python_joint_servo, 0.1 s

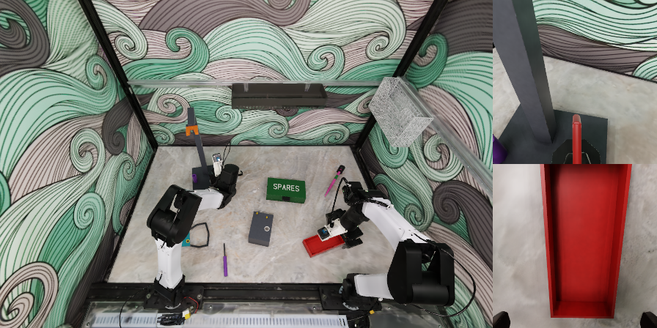R joints -2 80 51 -66 -7 -113, 198 -292 75, -6 12 -99, 94 34 -1, 93. L joints -26 114 61 26 -47 -20, 491 191 119, 88 37 -30, 39 -92 0, 5. Camera -123 49 879, 64 1 -77, 0 -100 0
right.servo_j([-0.036, 1.388, 0.886, -1.149, -0.122, -1.967])
right.gripper.move(0.093)
left.servo_j([-0.461, 1.982, 1.057, 0.454, -0.823, -0.348])
left.gripper.move(0.005)

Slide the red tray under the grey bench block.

right.servo_j([-0.015, 1.426, 0.807, -1.015, -0.126, -1.940])
left.servo_j([-0.467, 2.018, 1.063, 0.489, -0.829, -0.353])
left.gripper.move(0.000)
